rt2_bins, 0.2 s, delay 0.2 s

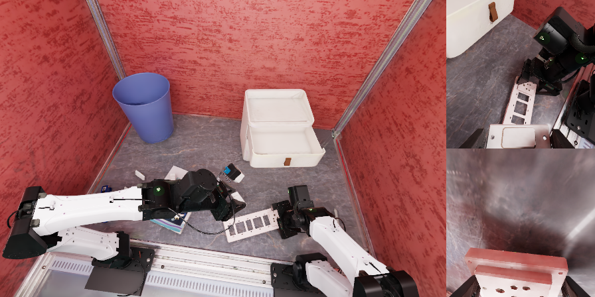R 186 -232 34, 28 25 -93, -88 -33 -35, 69. L 158 -61 246, 37 -76 -54, -81 -54 21, 56. Camera -114 -32 821, 62 4 -78, 10 -99 2

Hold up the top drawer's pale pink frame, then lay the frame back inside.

0 128 128 140 123 143 127 98 130 114 117 131 118 120 212
